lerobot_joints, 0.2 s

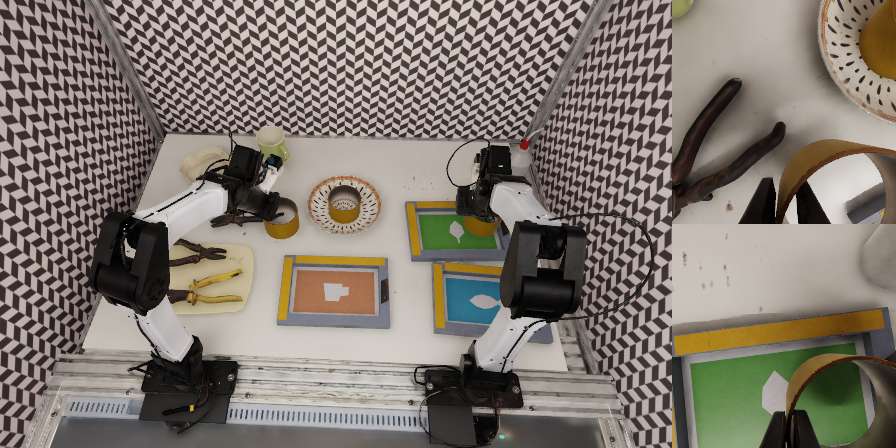R joints -4 99 69 -32 -1 0, 417 -335 100, 47 -3 -88, -8 -100 0, 4. L joints -18 97 67 -29 4 6, 397 168 105, 46 -22 -86, -42 -91 1, 11. Camera -191 -28 926, 55 3 -84, 4 -100 -1
{"right_j1.pos": -4.1, "right_j2.pos": 98.5, "right_j3.pos": 68.6, "right_j4.pos": -31.5, "right_j5.pos": -1.0, "right_j6.pos": 0.4, "right_grip.pos": 4, "left_j1.pos": -18.2, "left_j2.pos": 97.0, "left_j3.pos": 67.2, "left_j4.pos": -29.0, "left_j5.pos": 3.6, "left_j6.pos": 6.5, "left_grip.pos": 13}

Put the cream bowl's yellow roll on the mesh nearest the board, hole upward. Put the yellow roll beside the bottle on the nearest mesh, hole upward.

{"right_j1.pos": -4.1, "right_j2.pos": 99.0, "right_j3.pos": 69.0, "right_j4.pos": -31.4, "right_j5.pos": -1.0, "right_j6.pos": 0.7, "right_grip.pos": 0, "left_j1.pos": -24.8, "left_j2.pos": 92.6, "left_j3.pos": 63.7, "left_j4.pos": -27.1, "left_j5.pos": 2.9, "left_j6.pos": 5.2, "left_grip.pos": 5}
